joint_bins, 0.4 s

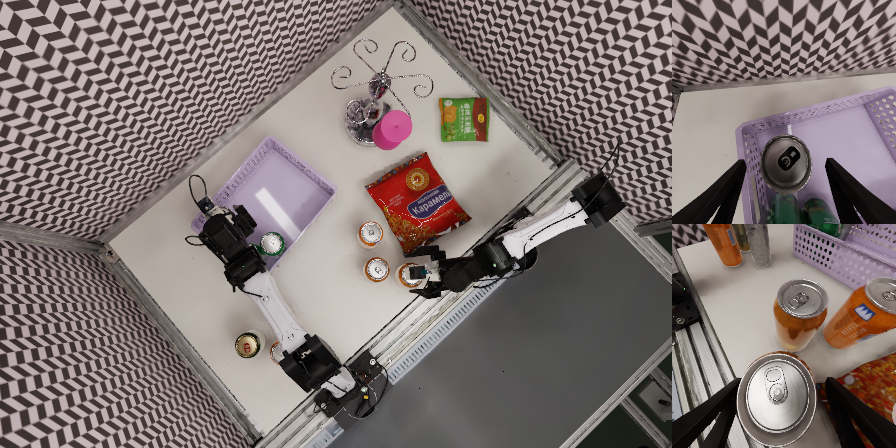R joints 80 62 26 -7 20 15, 112 -20 90, 46 61 -65, 82 -58 3, 84. L joints -5 112 94 -28 0 0, 538 258 161, 69 -6 -72, -9 -100 0, 79. Camera 210 164 1382, 10 -9 -99, -66 -75 0

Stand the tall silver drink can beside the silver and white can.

129 128 128 128 129 129 240 128 130 119 140 128 128 225
